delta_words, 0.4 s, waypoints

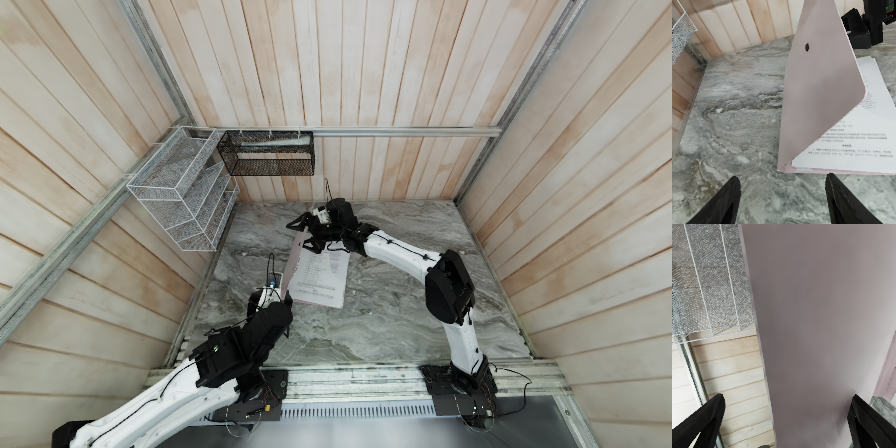R -131 585 433, -93 34 15, 32 94 -10, 90. L -173 614 249, -3 49 87, 98 20 -8, 61. Camera 802, 0 77 63, 100 0 0

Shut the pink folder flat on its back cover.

R right 64 up 6 near 1 tipaway 4 ccw 1 tipleft 4 open 1 L left 12 up 17 near 7 tipaway 0 open 32
